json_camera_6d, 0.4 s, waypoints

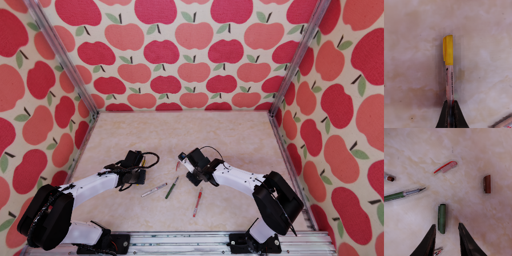R 6 219 884, -28 28 92, 66 -64 40, 33. L -259 238 911, 3 27 96, 100 6 -5, 9. Camera 886, -1 -64 -77
{"right": {"position": [0.006, 0.219, 0.884], "rotation": [-0.695, -0.719, 0.001, 0.661, -0.637, 0.396], "gripper": 0.033}, "left": {"position": [-0.259, 0.238, 0.911], "rotation": [0.067, -0.961, 0.267, 0.997, 0.057, -0.046], "gripper": 0.009}}

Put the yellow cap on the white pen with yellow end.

{"right": {"position": [0.005, 0.238, 0.891], "rotation": [-0.654, -0.754, 0.069, 0.692, -0.558, 0.459], "gripper": 0.034}, "left": {"position": [-0.258, 0.239, 0.934], "rotation": [0.011, -0.976, 0.217, 1.000, 0.009, -0.009], "gripper": 0.000}}
